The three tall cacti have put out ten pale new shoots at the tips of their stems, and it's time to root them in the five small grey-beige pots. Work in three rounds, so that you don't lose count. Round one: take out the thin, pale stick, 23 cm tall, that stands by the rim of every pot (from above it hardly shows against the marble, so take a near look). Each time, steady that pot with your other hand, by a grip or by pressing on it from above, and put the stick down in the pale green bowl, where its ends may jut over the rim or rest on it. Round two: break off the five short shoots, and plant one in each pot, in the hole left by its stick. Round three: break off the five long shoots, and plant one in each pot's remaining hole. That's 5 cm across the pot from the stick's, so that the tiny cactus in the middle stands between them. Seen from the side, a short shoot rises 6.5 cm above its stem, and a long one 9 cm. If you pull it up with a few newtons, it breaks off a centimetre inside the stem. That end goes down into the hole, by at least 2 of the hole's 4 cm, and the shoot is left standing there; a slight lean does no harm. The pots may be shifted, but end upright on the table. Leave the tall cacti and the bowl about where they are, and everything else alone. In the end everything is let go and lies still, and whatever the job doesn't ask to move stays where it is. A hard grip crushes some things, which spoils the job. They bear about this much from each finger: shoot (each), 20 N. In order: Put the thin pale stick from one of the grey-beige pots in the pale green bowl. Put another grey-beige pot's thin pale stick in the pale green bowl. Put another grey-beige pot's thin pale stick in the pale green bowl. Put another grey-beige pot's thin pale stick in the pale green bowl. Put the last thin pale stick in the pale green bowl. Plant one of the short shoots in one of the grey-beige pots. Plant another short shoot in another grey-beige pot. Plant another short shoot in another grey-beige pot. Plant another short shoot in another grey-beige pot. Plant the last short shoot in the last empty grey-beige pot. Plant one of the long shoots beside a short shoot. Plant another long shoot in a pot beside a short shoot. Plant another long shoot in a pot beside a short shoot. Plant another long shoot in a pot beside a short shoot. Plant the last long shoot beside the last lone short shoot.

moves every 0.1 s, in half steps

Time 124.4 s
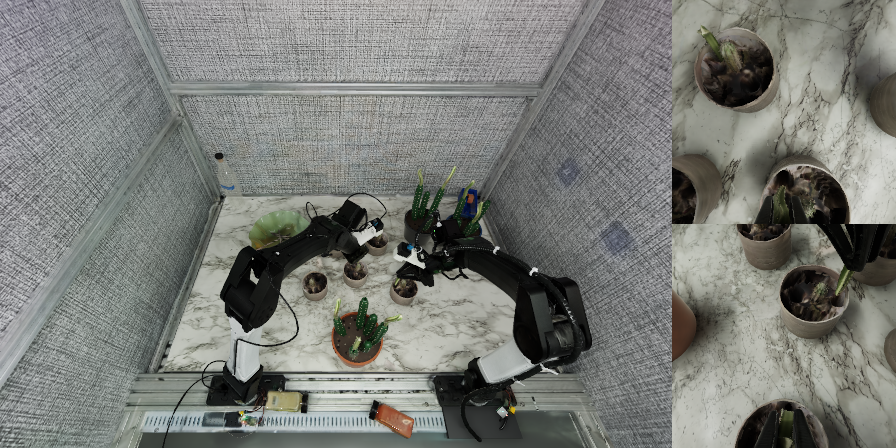C550 R550689358428569509515503599009 L522689377543585530549506413010

hold
L503504499
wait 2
R499502502 L502504501
R501504503 L502504501502500501500
R501508504502500501500 L501508503
R501512504 L501510503
R501518503 L502516501503500499500
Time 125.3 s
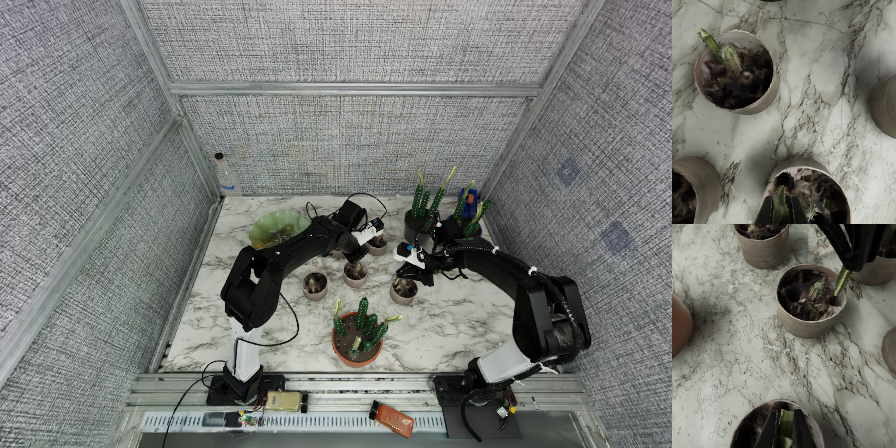C550 R550690358428568510515502599009 L523689378543585530549506413010

R500522500 L500522500
R500524500 L499528497
R499524502 L501526498
R497526501 L500526500
R498528499 L502528501
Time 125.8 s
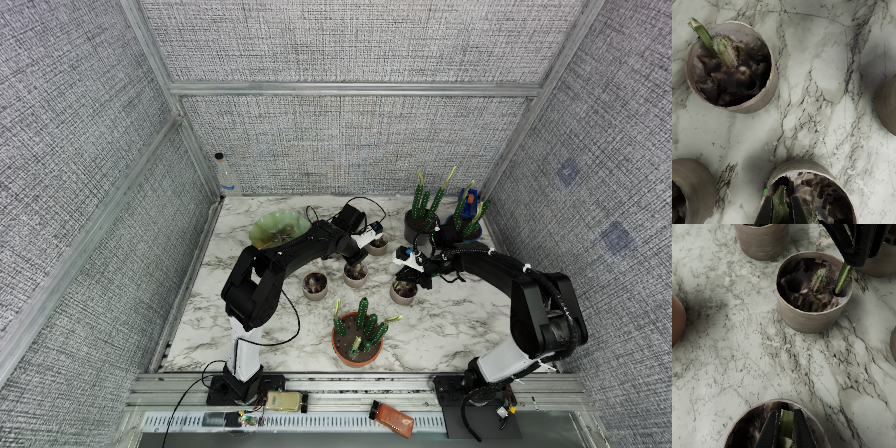C550 R550695358428569510515502599009 L523693378543585530549506413010

R497522497 L504528499
R497518495498500499500 L504528499
R497508497 L503524497499500502500
R499508497 L501520498
R499508497 L501514498
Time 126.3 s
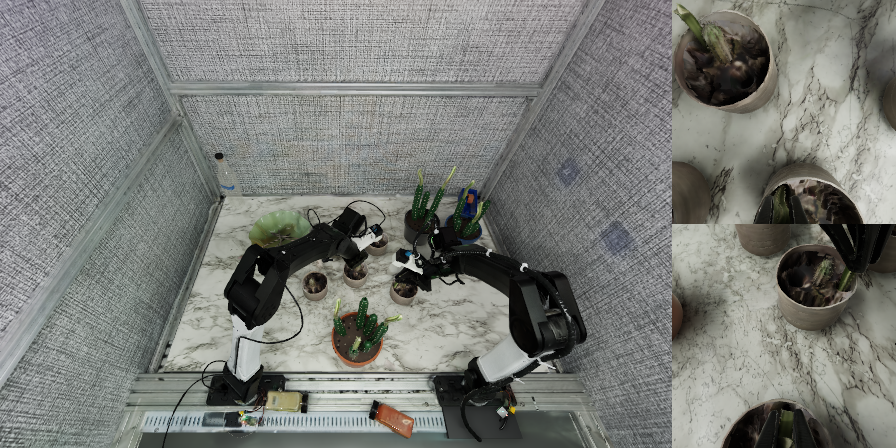C550 R550697358428568510515502599009 L523697378543585530549506413010

R501508498 L499510497
R499506497 L499510497
R501506498 L499510497
R501506498 L499510496
R501506498 L497508497
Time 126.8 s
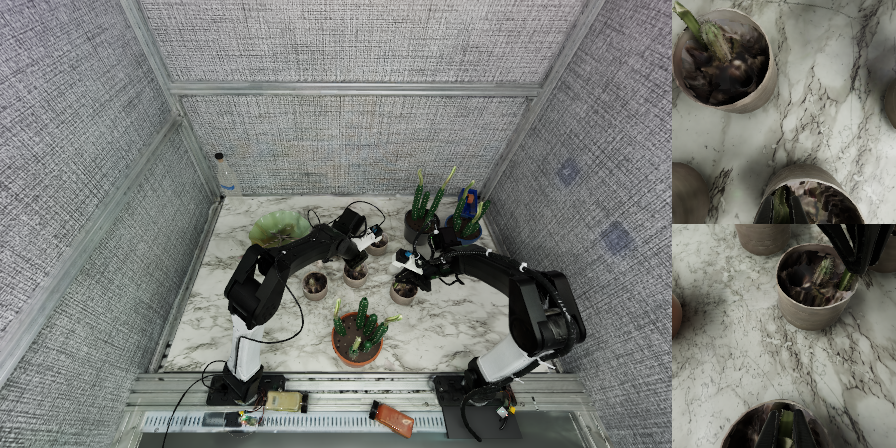C550 R550697358428568510515502599009 L523697378543585530549506413010

R501504498 L499506497
hold
hold
hold
hold
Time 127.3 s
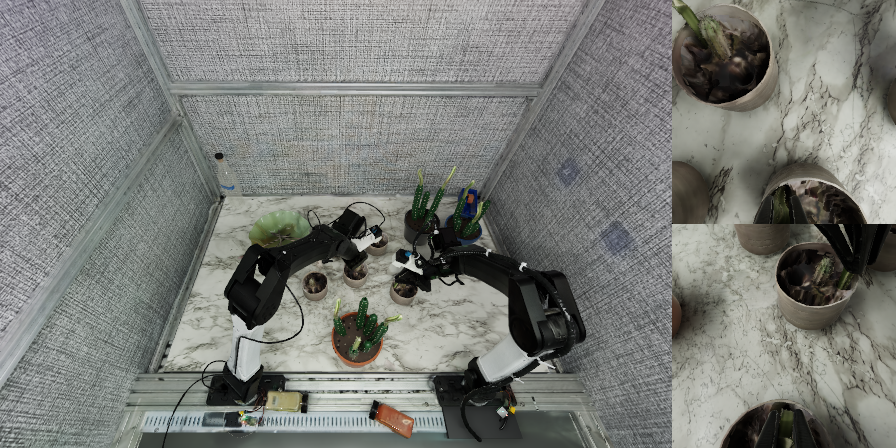C550 R550697358428568510516503599009 L522698378543585531549506413010

hold
R501498496498500499513 L499494497498500499511
R502494494498500499513 L497490495497500501511
R501474490497500501508 L496472494497500501508
R501456490 L492452491
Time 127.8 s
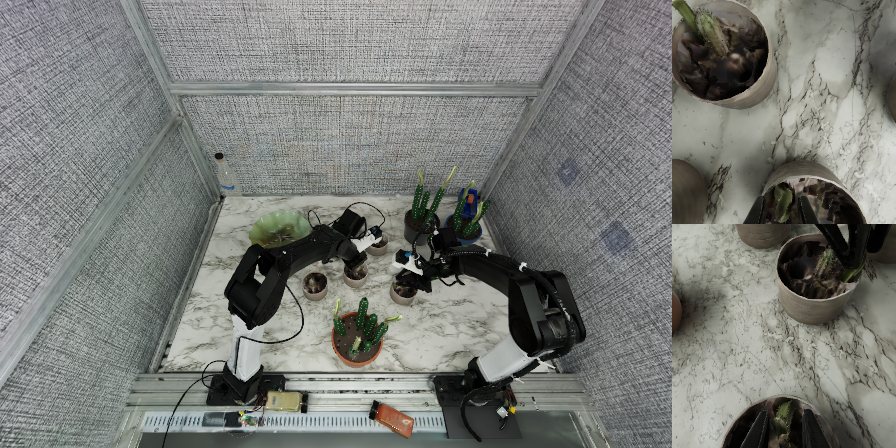C550 R550698357429570509516504599021 L522698378542586530549506413020

R502428494499502504500 L491420489
R504402499501504504500 L491394489
R512378533510518509500 L481380467501496496500
R520370563517530512500 L473374447499494496500
R536366598520550517500 L462366416499492496500
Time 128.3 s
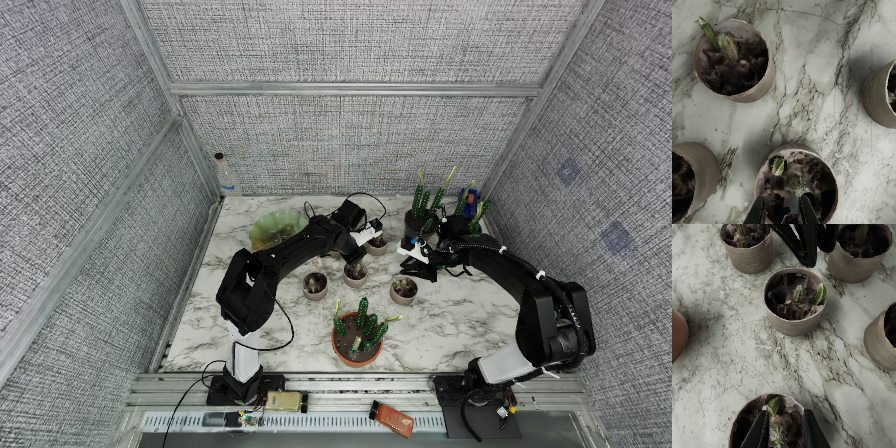C550 R553683362429569517526503597021 L520685373541586529550505414021

R547364622521564519500 L457362398499492496500
R552360632522572522500 L457362385500492494500
R554356637526574523500 L457370381501492492500
R555350635528574524507 L463384379501494490507
R559344635531574522507 L470396379502494488507
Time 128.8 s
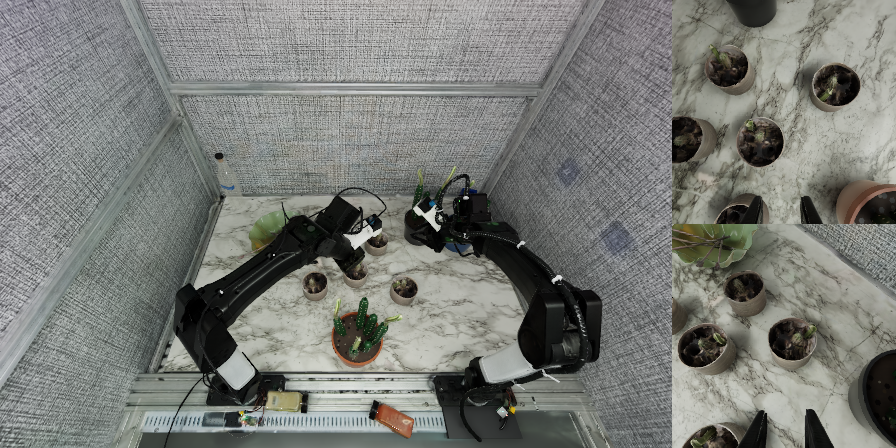C550 R562665384439560552565500576026 L517658353548581534551505414025

R561340631531574522500 L484402375503496484500
R563344630531574522500 L494406374507498479500
R558362620527566521500 L500412376508500475500
R555374610525560519500 L500420378509500473500
R534400578521540513500 L482442387509496473500
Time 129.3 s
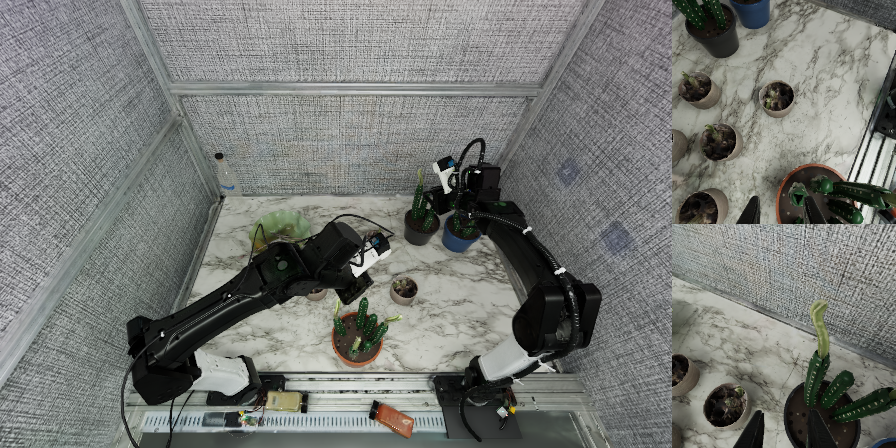C550 R571646404460549577588499547027 L519643329560572534546504411027

R516420549520522509500 L465462392509494473500
R507440523517510506500 L437496404508488475500
R500450515515502505500 L419514413508484475500
R496450513516500503500 L408532422507484477500
R496450513516498503500 L408536428507486479500
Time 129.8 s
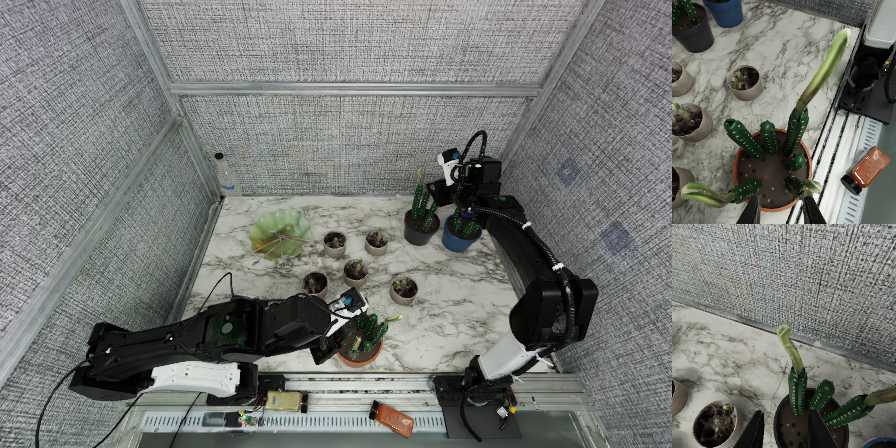C550 R574643409467547582593501537027 L508647303568565533542503409027

R496450511516498501500 L436524444505494485500
R497450510516498501500 L464516455501502490500
R496456507515498500500 L482502486502496492500
R496470505512498502500 L489504503501492496500
R497482501508498501500 L487494513501492496500
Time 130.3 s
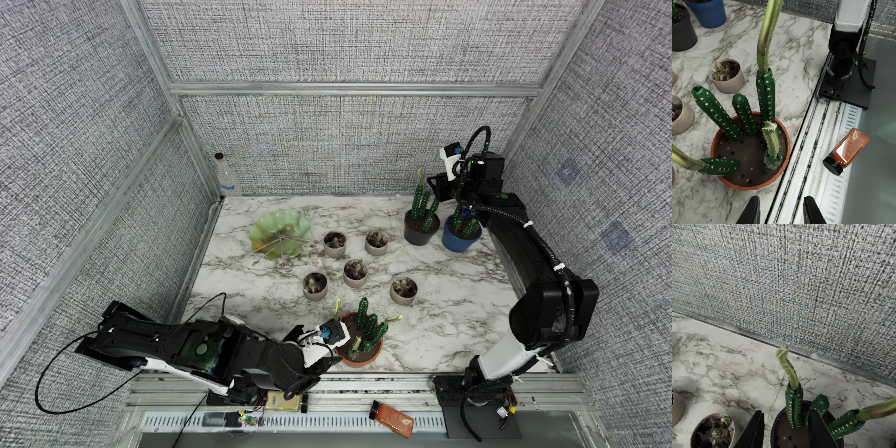C550 R574638411467542584593499537027 L501652291574560530537502407027

R496490499 L489488515501492496500
R497496497 L489488513501494496500
R497500495 L490488511501494496500
R497500495 L491490510501496496500
R497500495 L494492506
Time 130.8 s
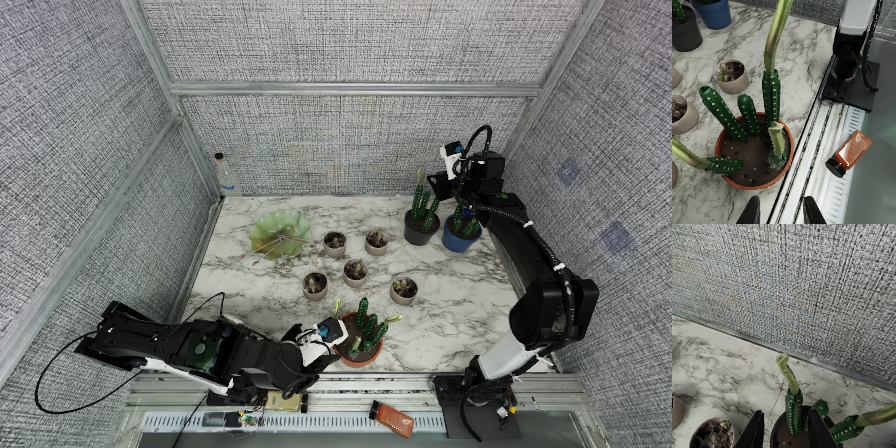C550 R574637411466541585593499538027 L501651292574559532538502408027

R499500496 L496494505
R499502496 L497496503
hold
hold
hold
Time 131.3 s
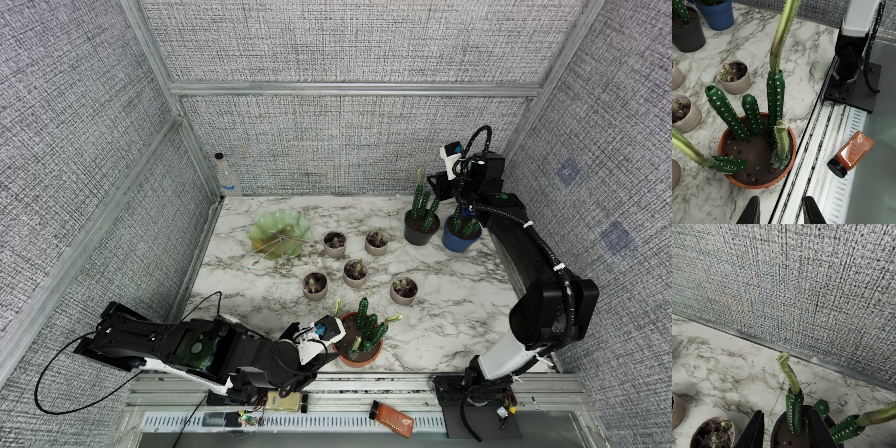C550 R574637411466541585593499538027 L500651293574559532539502408027

L503496499
L503496499
hold
hold
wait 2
R504516501490502491500 L502510494495504509500
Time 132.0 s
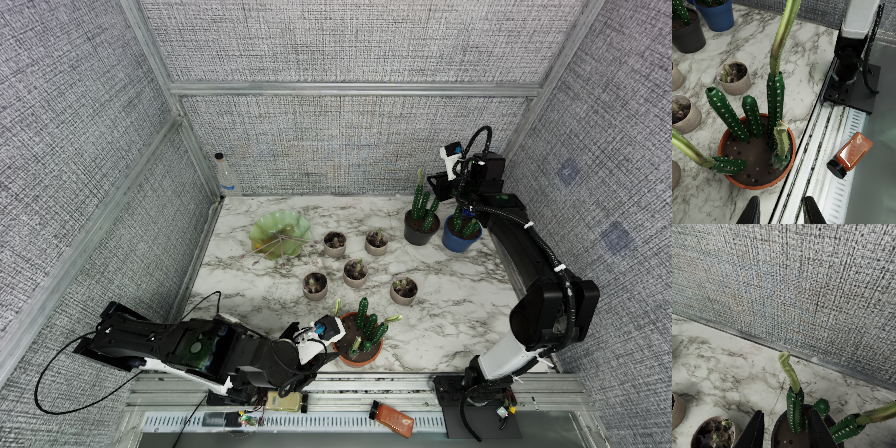C550 R574637411466541585593499538027 L500650293574559532539501408027

R508532501483506482500 L501520490491508520500
R507542511473508468500 L509530492484510537500
R505548525468508456500 L515538492480512550500
R498550546468508456500 L527538500479510552500
R494558551469506459500 L533536502478510550500
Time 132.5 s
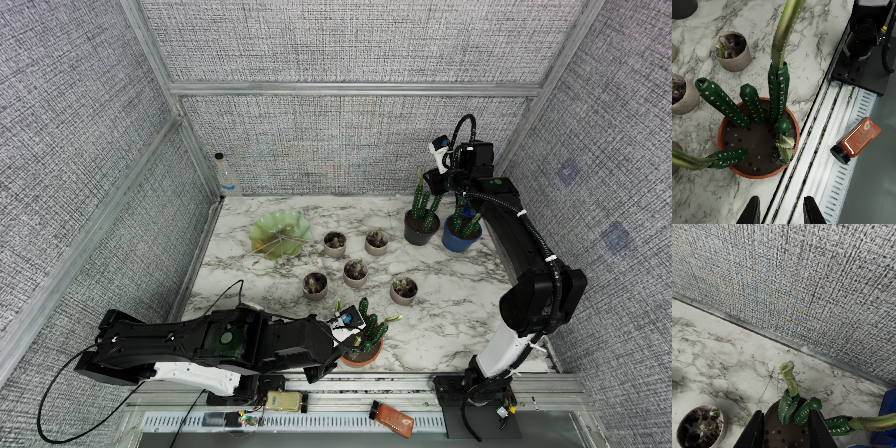C550 R571637415475553581592487538027 L506653296558576528541503409027

R494554551476506471500 L536530505485508535500
R495544549485504482500 L537522508488508524500
R497540541490504491500 L532516506493508510500
R496534539494504494500 L531514508496506505500
R498530533494502494500 L520516502497506503500
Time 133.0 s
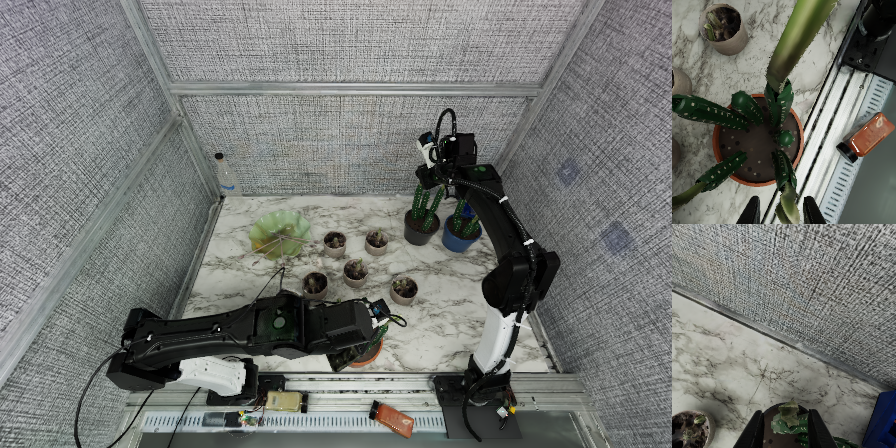C550 R568640423479558578591482538027 L513658299547585525541504409027

R497528528496502494500 L517512499
R502526520493502496500 L511506497
R504526514493504496500 L508504494
R505526512493502496500 L506504494
R505528512493502496500 L504506493
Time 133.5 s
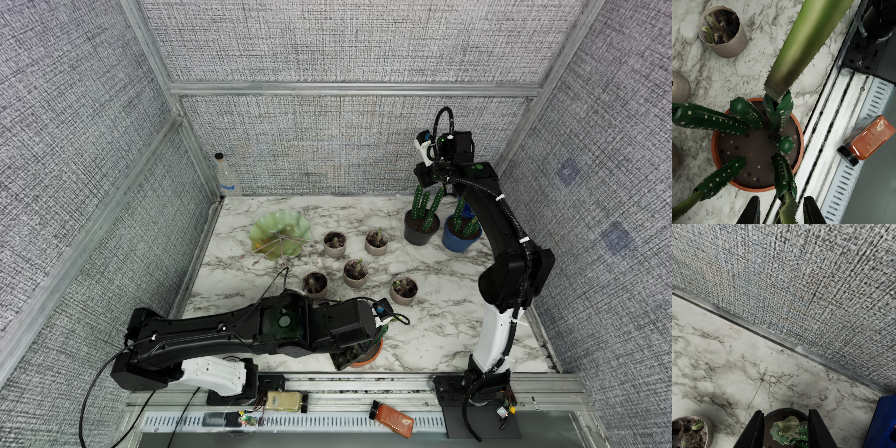C550 R567640424479558578591481538027 L514658300547585524541504409027

R505528512493502496500 L504506493
R505528512495502496500 L504506493
R505526510495502496500 L504506495
R504518506 L501506496
R504510501 L501506498
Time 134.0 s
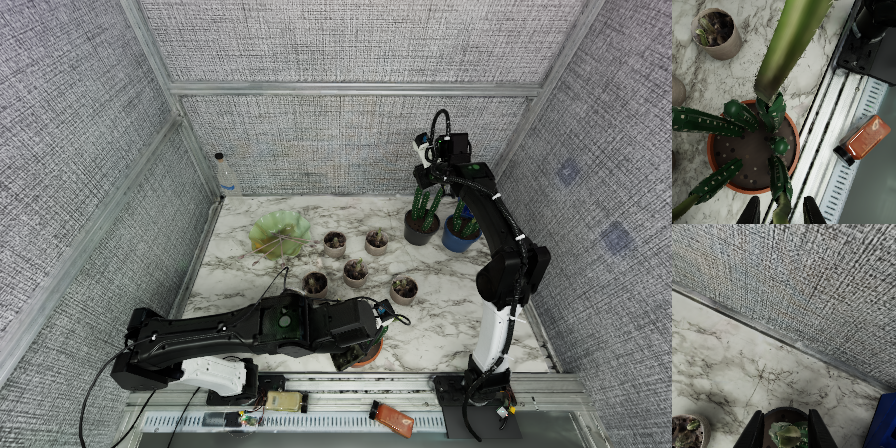C550 R568644425481561577590481538027 L515658299548585522539502408027

L498506499
L498506499
L497506501
L497504501
hold
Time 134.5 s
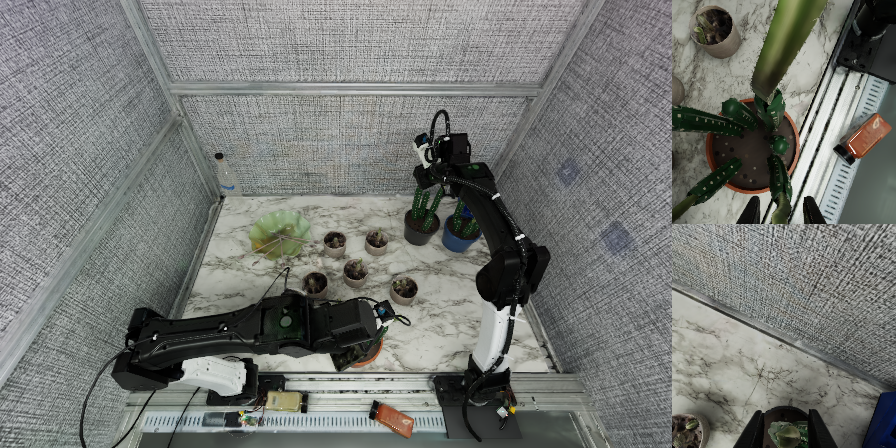C550 R568644425481561577590481538027 L515659299548585522538503408027

hold
hold
R500498500500500500481 L500500500500498500481
R500498500500500500481 L500500500500498500481
R500498500500500500490 L500500500500498500491
hold
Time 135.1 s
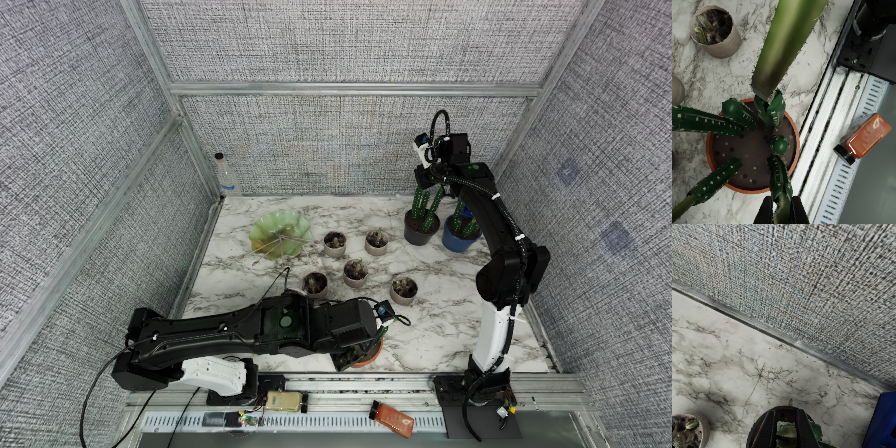C550 R568644425481561577590480538012 L515659299548585522538503408011

hold
hold
hold
hold
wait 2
R501498496 L496498501501500503500
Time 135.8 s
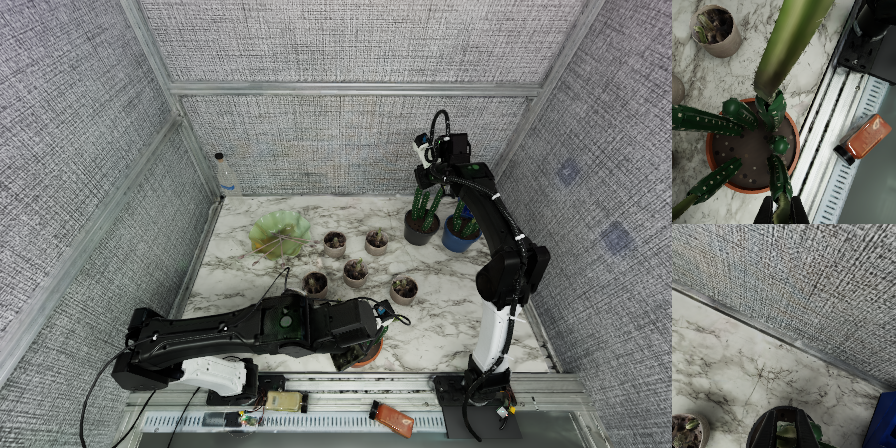C550 R568644425481561577590480538011 L515659299548585522539502408011

R502498494496500499500 L494498500
R502492492 L491488501501500504500
R504486489494500500500 L489480501500500506500
R503476490 L487468500500500506500
R501472492 L485456500
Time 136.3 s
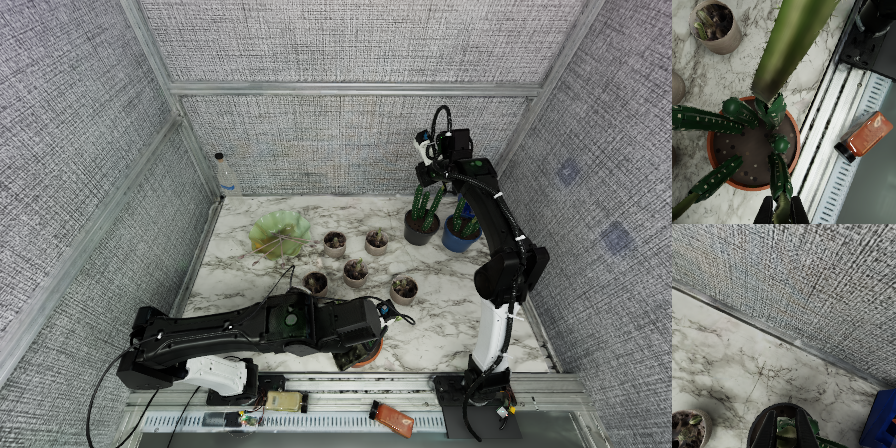C550 R568640425481562576590480538011 L515658299545587522539503408011

R501468490 L478448497
R504476489498500499500 L475450494503500499500
R509488480 L468460490
R511494472496500501500 L458464486
R512490470 L465466485501500498500
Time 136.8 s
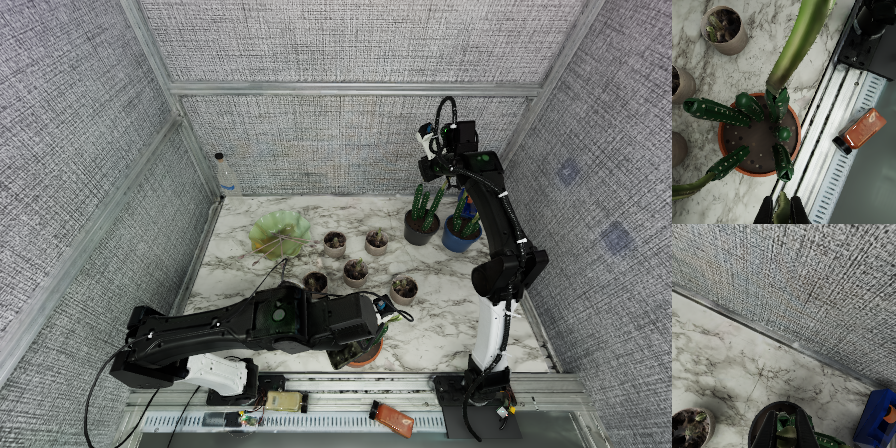C550 R568635423481561577590480538011 L512651298544587523540504408011

R512482470 L471466486500502494500
R510472476 L480472491500500494500
R507472479 L485476495
R504478482 L489480496
R503482484 L490482497
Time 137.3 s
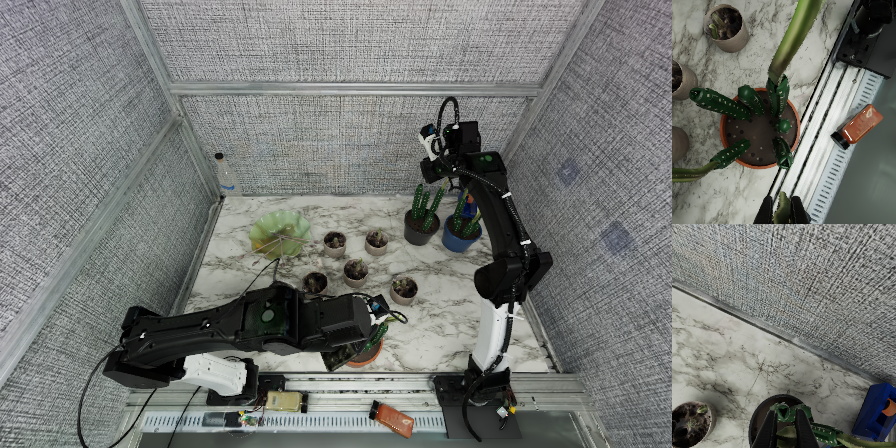C550 R569635421481562576590481538011 L510649297545586523540504409011

R502482486 L491482495
R502482486 L491482495
R502482488 L492482498
R501484492 L494486498
R500490500 L498494499
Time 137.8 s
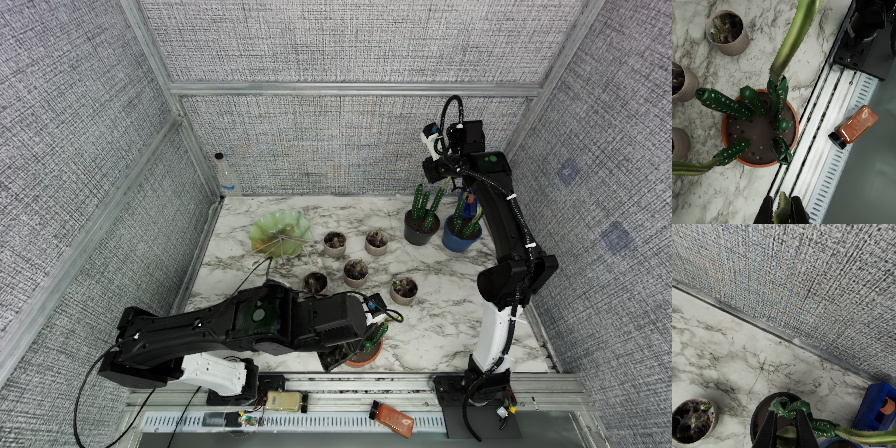C550 R570633419481562576590481538011 L509647297547585523540503408011

hold
R499504504
R501504504
R498504506
R499504504
R499502504
R499504504
R499504504
R499504504
R499506502
R499504502
R482496503508490502500 L489510513502490501500
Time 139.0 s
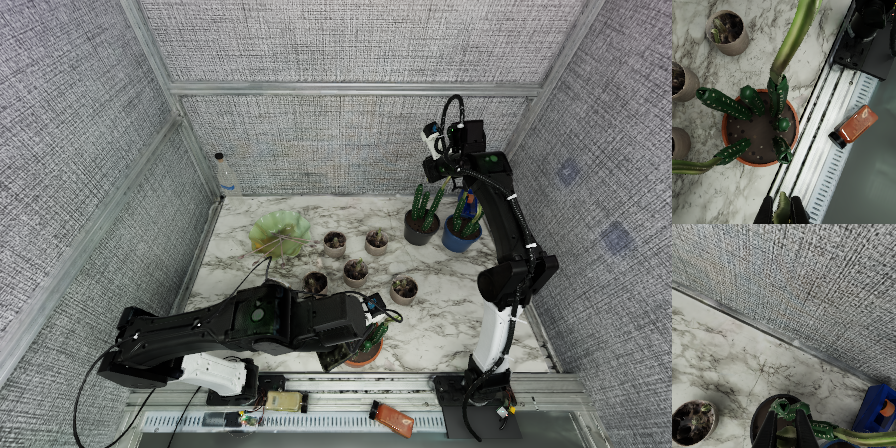C550 R569632419480561577590481539011 L509647297547585523540503408011

R463488503513480506500 L479516527504478501500
R434500491516462509500 L459518548505458497500
R413496476519448512500 L441512565507444492500
R395508460517436514500 L436504580509436484500
R379516452516428516500 L437500585511432480500
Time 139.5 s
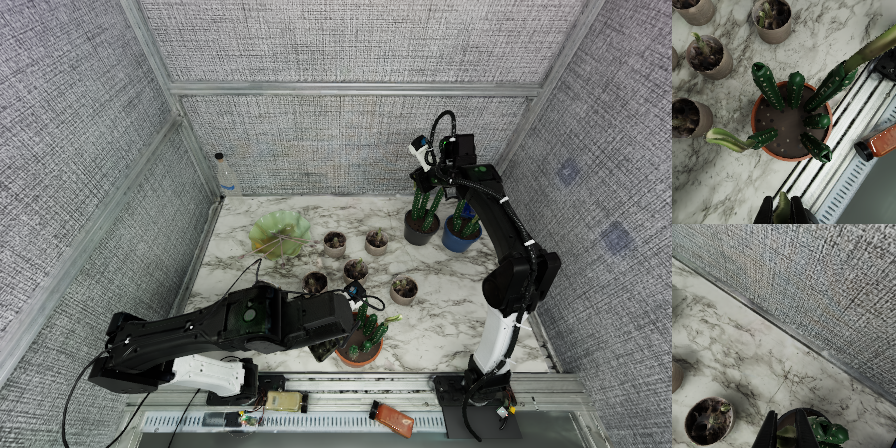C550 R559642417460559570580485558011 L500650305540584537562505421011

R372544452512424516500 L448510595511440480500
R372570452505424516500 L459520602511448480500
R377572452503424518500 L465536621511452480500
R379568451503426518500 L472542632513456479500
R382568449503426518500 L471554642515452480500
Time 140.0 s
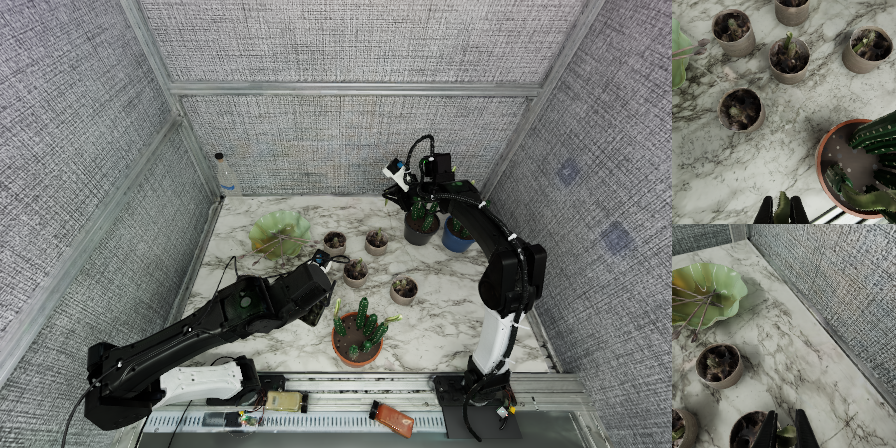C550 R538655410429553546550491586011 L488659328527579555588503453011

R386574444499426516500 L472558644515446480500
R389576439496426518500 L475564629515442480500
R391578435494426517500 L479568617515436480500
R394572438494428517500 L488572591514444483500
R396568439494430517500 L492572571513448485500
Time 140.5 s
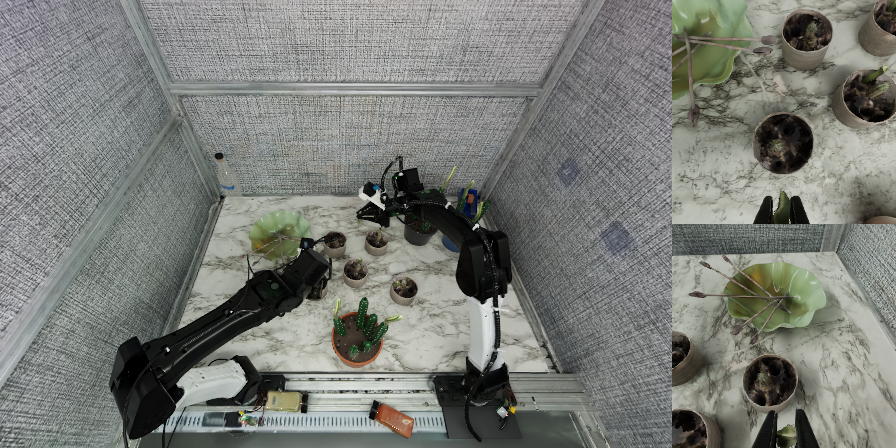C550 R518672402412547511510494599011 L482677348508577564599501487011

R415568450495444515500 L494562544510466489500
R433572460494456513500 L496554526509480490500
R463558471495472509500 L494532513506490494500
R482538486500486506500 L493516508505494497500
R495516484497492503500 L493502508503494497500
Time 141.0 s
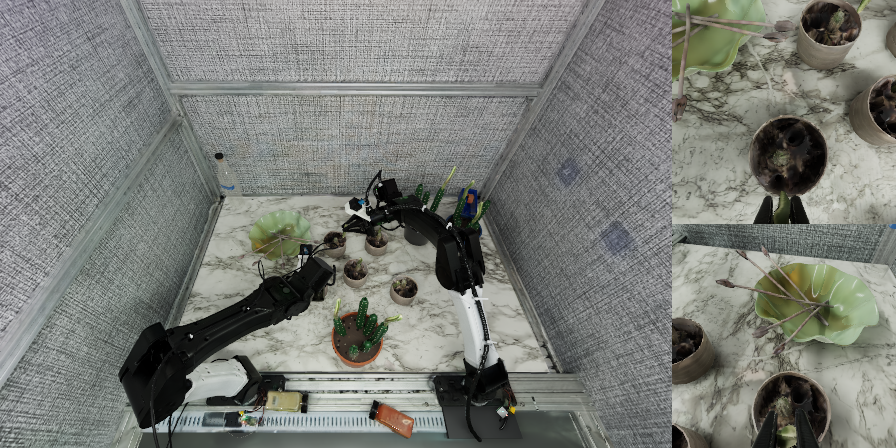C550 R508684399410543494490493599011 L482686350504576565600499495011

R498506480495494503500 L493502508503494499500
R499502479491496501500 L492504506
R499502479491496503500 L492504506
R498498480491496503500 L492504506
R497492482492496504500 L492502506
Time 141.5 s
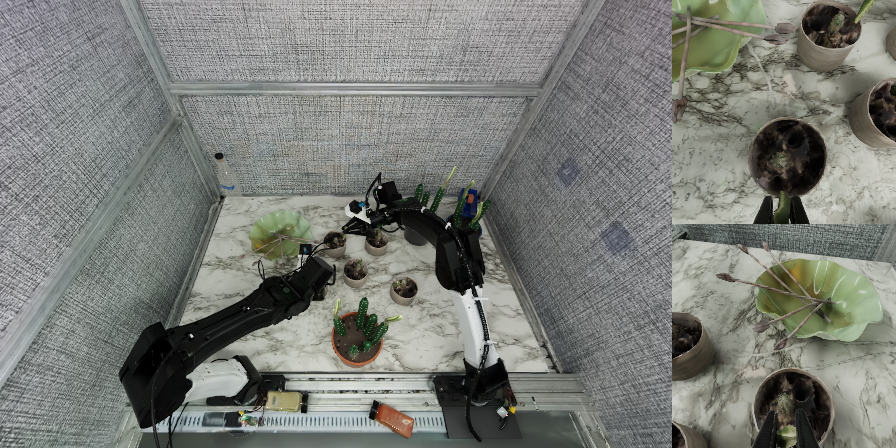C550 R508686399410543494490493599011 L482686351503575566600499496011

R497488482492496504500 L492504506
R497488482493496502500 L493504502
R497490482493496502500 L496504501
R499492485494498500500
R499492489
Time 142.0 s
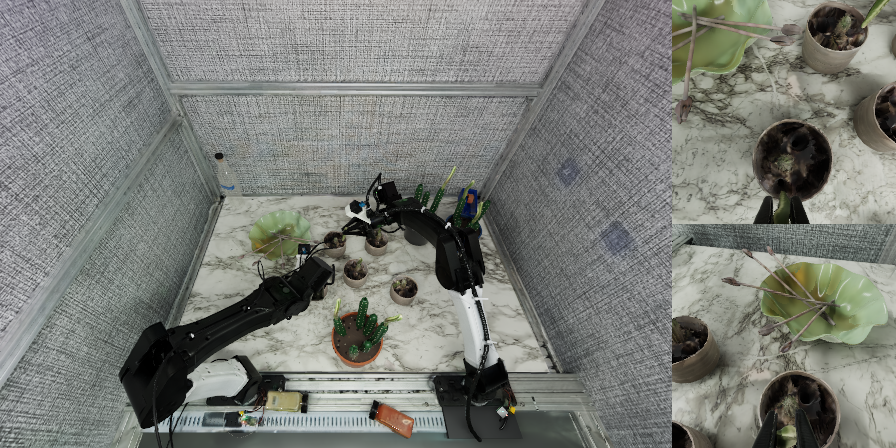C550 R508686397409542492489495599011 L481686351502575566600499498011

R498492493
R499490496
R499490497
R500492500
R499496502
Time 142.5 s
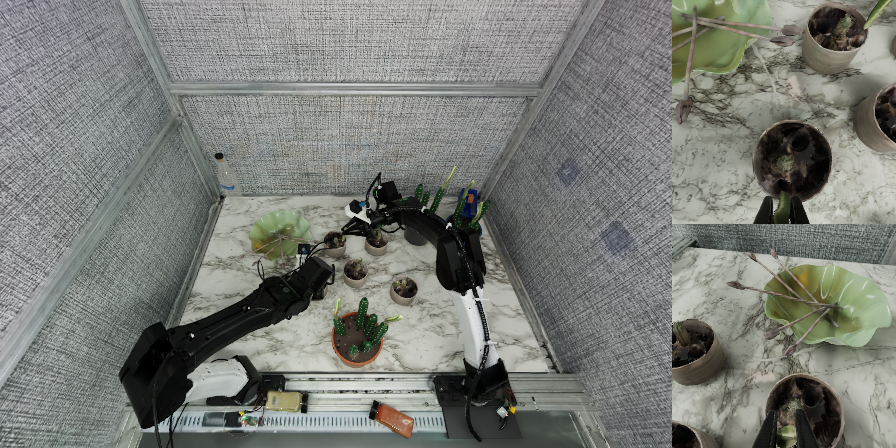C550 R508684396410542491488496599011 L481686351502575566600499498011

hold
R499504502
R499504502
R499504502
R499504502
R499504502
R499504502
R499504502
R499504502
R499504502 L500502500
R501506504502500501500 L502504501501500498500
R501512503 L502508501
R502518501 L502512501
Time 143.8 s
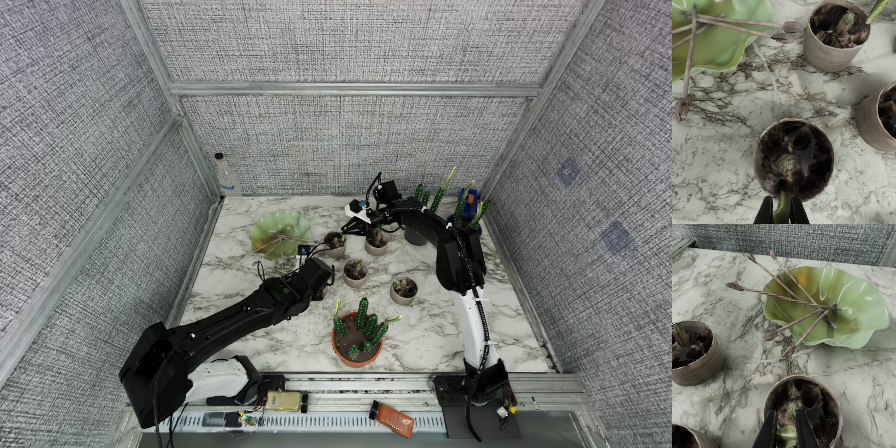C550 R508684397409541492488495599011 L480687351502575566600499498011

R503526499 L502514501
R503524499 L502516501
R503518499 L502512501
R503516499 L502510501501500498500
R504510501 L504504501
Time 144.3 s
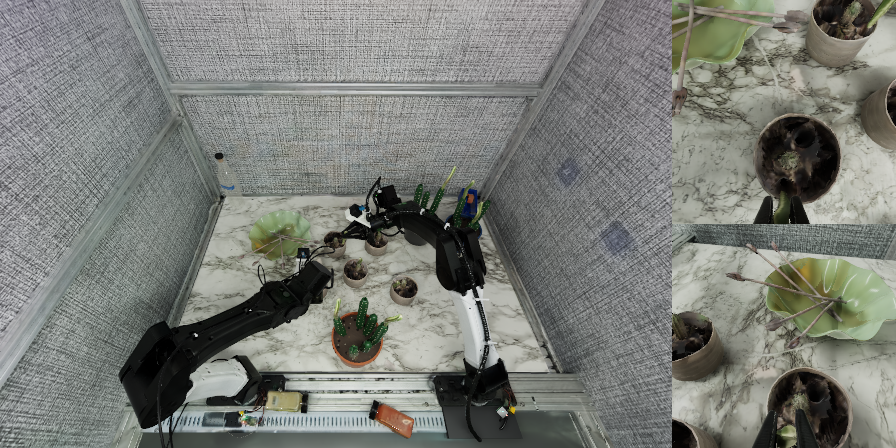C550 R508688396409542491488496599011 L480690351502575566600499498011

R501502503
hold
hold
R501500503 L504502501
R501502503 L504502501
R501506503 L504506501503500499500
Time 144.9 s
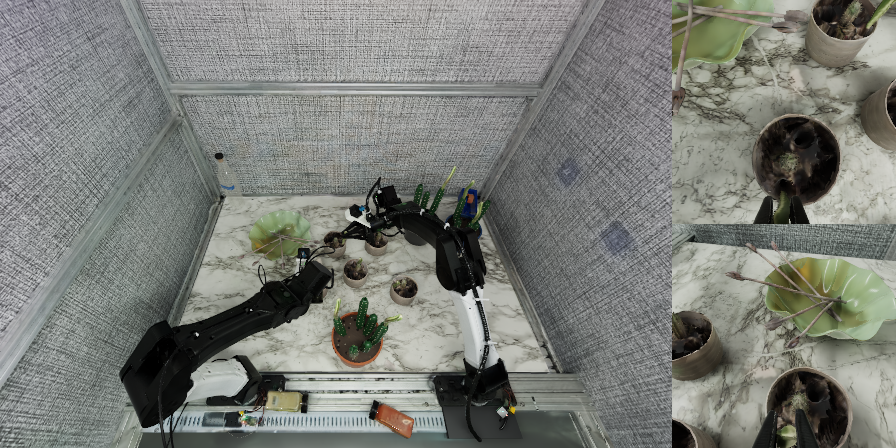C550 R508689396409541491488495599011 L480691351502575566600499498011

R501510503 L504508501
R502516501 L502512501
R503524499 L502514501
R503530499 L502518501
R502530501 L502520501501502498500
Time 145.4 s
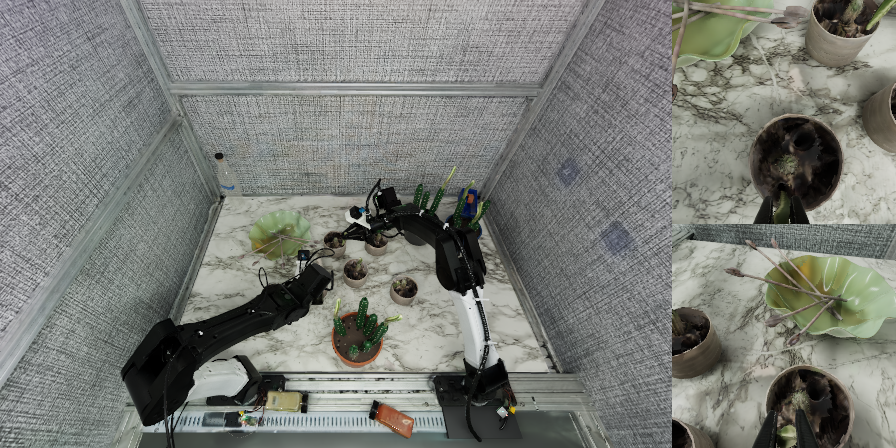C550 R508690396409541492488494599011 L480693351503574567600498499011

R501530503 L501522503
R499536502 L503522503
R498542499 L503524505
R496546499 L502522507497502501500
R495546496494500498500 L501518504497502503500
